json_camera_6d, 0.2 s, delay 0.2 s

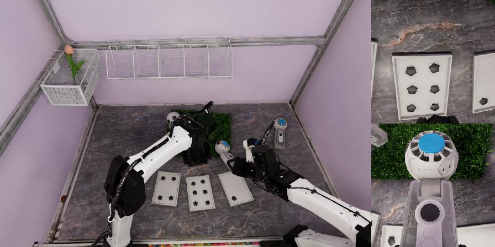R 196 165 849, -45 -5 89, 86 25 45, 47. L 52 157 822, 15 58 80, 97 -22 -3, 18. Camera 878, -1 -64 -77
{"right": {"position": [0.196, 0.165, 0.849], "rotation": [0.239, -0.968, 0.072, 0.860, 0.246, 0.447], "gripper": 0.047}, "left": {"position": [0.052, 0.157, 0.822], "rotation": [-0.162, -0.780, 0.604, 0.975, -0.222, -0.025], "gripper": 0.018}}

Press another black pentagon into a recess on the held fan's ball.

{"right": {"position": [0.196, 0.165, 0.849], "rotation": [0.240, -0.968, 0.072, 0.860, 0.246, 0.447], "gripper": 0.001}, "left": {"position": [0.102, 0.110, 0.811], "rotation": [-0.236, -0.847, 0.477, 0.957, -0.287, -0.035], "gripper": 0.012}}
